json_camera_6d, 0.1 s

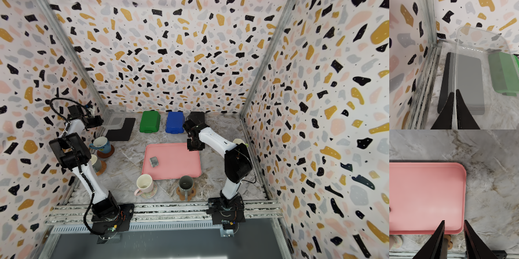R 2 123 900, -6 48 88, 100 -3 9, 34. L -647 -58 987, 3 -13 99, 97 -23 -6, 5. Camera 891, 5 -64 -76
{"right": {"position": [0.002, 0.123, 0.900], "rotation": [-0.068, -0.878, 0.474, 0.996, -0.030, 0.088], "gripper": 0.034}, "left": {"position": [-0.647, -0.058, 0.987], "rotation": [-0.232, -0.966, -0.118, 0.972, -0.227, -0.055], "gripper": 0.005}}

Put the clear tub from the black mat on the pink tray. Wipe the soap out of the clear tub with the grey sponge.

{"right": {"position": [-0.007, 0.124, 0.900], "rotation": [-0.082, -0.877, 0.473, 0.994, -0.041, 0.097], "gripper": 0.069}, "left": {"position": [-0.647, -0.057, 0.987], "rotation": [-0.234, -0.966, -0.112, 0.972, -0.229, -0.057], "gripper": 0.000}}
